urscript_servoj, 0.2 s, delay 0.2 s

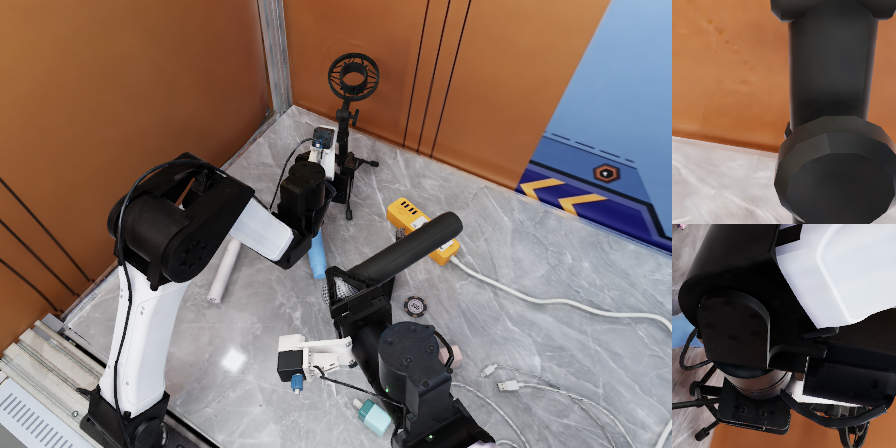R joints 58 106 56 39 0 -91, 282 147 187, 52 83 -19, 8 18 98, 50. L joints -5 125 58 60 -20 -1, 555 320 115, 96 26 -11, 26 -96 -2, 64. Camera 42 7 709, 51 30 -80, 51 -86 0
servoj([1.0132, 1.8487, 0.9757, 0.6765, 0.0070, -1.5931]) # right
rq_move(117) # right
servoj([-0.0795, 2.1879, 1.0200, 1.0477, -0.3469, -0.0224]) # left
rq_move(81) # left

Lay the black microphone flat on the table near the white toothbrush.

rq_move(226) # right
servoj([-0.1969, 1.7487, 0.8350, 0.5561, -0.3401, -0.0419]) # left
rq_move(78) # left
